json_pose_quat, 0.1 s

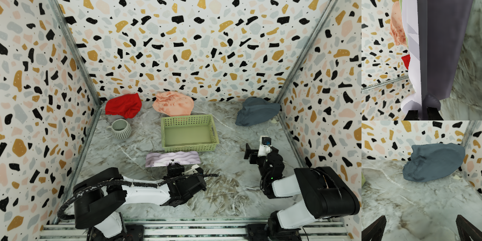R 354 -312 111, 96 -9 -25, -8 -99 7, 94. L 257 92 126, 92 17 -36, -37 0 -93, 9. Camera -131 72 881, 64 -2 -77, -1 -100 1
{"right": {"position": [0.354, -0.312, 0.111], "rotation": [0.052, 0.789, -0.010, 0.612], "gripper": 0.094}, "left": {"position": [0.257, 0.092, 0.126], "rotation": [0.446, -0.615, 0.550, -0.347], "gripper": 0.009}}

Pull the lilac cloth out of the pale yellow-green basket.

{"left": {"position": [0.240, 0.089, 0.102], "rotation": [0.442, -0.619, 0.548, -0.349], "gripper": 0.000}}
